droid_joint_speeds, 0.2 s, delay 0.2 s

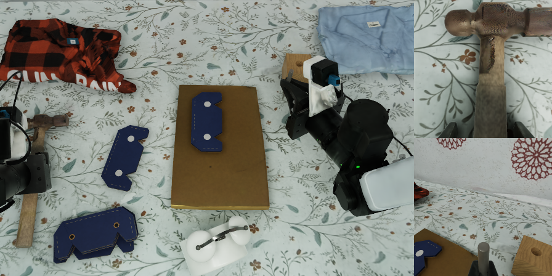R joints 14 108 31 68 -14 -1, 427 -157 117, 88 47 -13, 47 -88 -1, 7. L joints 1 83 28 -2 -4 -4, 308 321 15, 55 7 -83, 10 -99 -2, 53. Camera 3 -1 696, 48 -1 -88, 0 -100 1

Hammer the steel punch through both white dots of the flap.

[0.00, 0.00, 0.00, 0.00, 0.00, 0.00, 1.00, 0.00, 0.00, 0.00, -0.01, -0.01, -0.03, 0.45]
